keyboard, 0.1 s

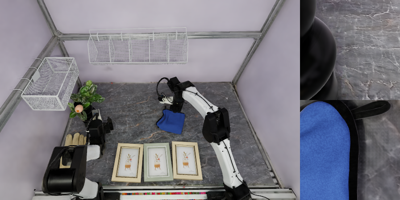R 161 816 593, 0 98 20, 36 -18 91, 37. L -284 786 488, -25 40 88, 97 5 26, 91. Camera 872, 0 78 63, 100 0 0

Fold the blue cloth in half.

R> f5 w1 k1 x1
